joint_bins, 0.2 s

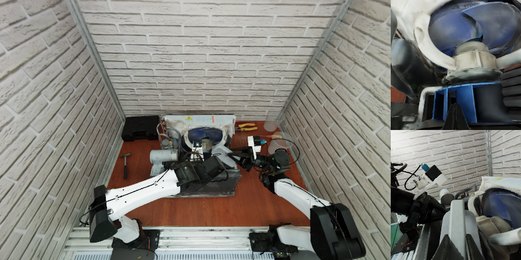R joints 10 75 33 59 -67 27, 280 -101 289, 22 97 11, 96 -19 -21, 17. L joints -63 87 81 -53 -47 -50, 268 45 247, 81 1 -59, 1 -100 0, 0. Camera -95 53 861, 66 0 -75, 2 -100 2

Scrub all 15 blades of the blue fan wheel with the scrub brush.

137 135 138 128 132 127 0 128 128 128 127 127 128 0
